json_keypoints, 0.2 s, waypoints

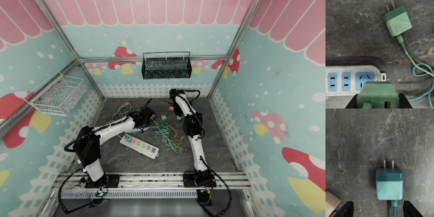R 485 -220 73, 9 -23 -97, -99 -15 -5, 57. L 366 60 94, 47 1 -88, 9 -100 4, 40. Camera -58 -76 795, 63 0 -77, -1 -100 0
{"right": {"points": [474.4, -192.3, 189.1, 522.6, -213.9, 74.8, 447.0, -225.6, 70.8]}, "left": {"points": [308.6, 58.5, 199.3, 368.3, 29.7, 94.8, 362.9, 89.6, 92.6]}}

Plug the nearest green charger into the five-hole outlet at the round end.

{"right": {"points": [472.2, -195.0, 175.1, 513.4, -226.5, 60.2, 436.6, -237.2, 61.8]}, "left": {"points": [305.6, 67.2, 197.4, 361.4, 64.6, 90.7, 359.3, 84.5, 91.0]}}
